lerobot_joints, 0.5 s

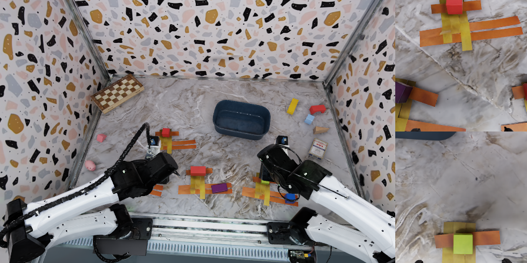R joints 43 52 40 -54 24 45, 194 -219 135, 55 -5 -83, -12 -99 -1, 56. L joints -56 52 41 -54 -32 -48, 186 184 151, 65 -1 -76, -3 -100 -1, 57. Camera -143 18 893, 54 3 -84, 3 -100 -2
{"right_j1.pos": 42.9, "right_j2.pos": 51.6, "right_j3.pos": 39.6, "right_j4.pos": -53.8, "right_j5.pos": 23.8, "right_j6.pos": 44.7, "right_grip.pos": 62, "left_j1.pos": -56.1, "left_j2.pos": 52.3, "left_j3.pos": 41.2, "left_j4.pos": -53.6, "left_j5.pos": -32.2, "left_j6.pos": -47.8, "left_grip.pos": 63}

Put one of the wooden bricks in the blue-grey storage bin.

{"right_j1.pos": 50.9, "right_j2.pos": 55.2, "right_j3.pos": 46.2, "right_j4.pos": -70.4, "right_j5.pos": 21.4, "right_j6.pos": 62.3, "right_grip.pos": 58, "left_j1.pos": -69.1, "left_j2.pos": 57.7, "left_j3.pos": 49.9, "left_j4.pos": -69.9, "left_j5.pos": -32.7, "left_j6.pos": -66.2, "left_grip.pos": 61}
